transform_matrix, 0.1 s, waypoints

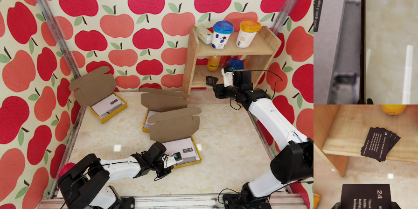R 465 -235 289, 80 11 -59, 12 -99 -3, 52. L 162 25 49, 15 -66 -74, -98 -19 -2, 3. Camera -132 100 888, 64 -1 -77, -3 -100 -1
right matrix: 0.589 0.119 0.799 0.465 0.050 -0.993 0.111 -0.235 0.806 -0.025 -0.591 0.289; gripper: 0.052
left matrix: 0.130 -0.981 0.145 0.162 -0.729 -0.194 -0.657 0.025 0.673 -0.021 -0.740 0.049; gripper: 0.003

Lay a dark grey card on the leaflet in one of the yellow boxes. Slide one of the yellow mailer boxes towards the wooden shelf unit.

right matrix: 0.592 0.120 0.797 0.472 0.055 -0.993 0.109 -0.236 0.804 -0.021 -0.594 0.285; gripper: 0.048
left matrix: 0.128 -0.981 0.146 0.162 -0.726 -0.193 -0.660 0.025 0.675 -0.022 -0.737 0.049; gripper: 0.000
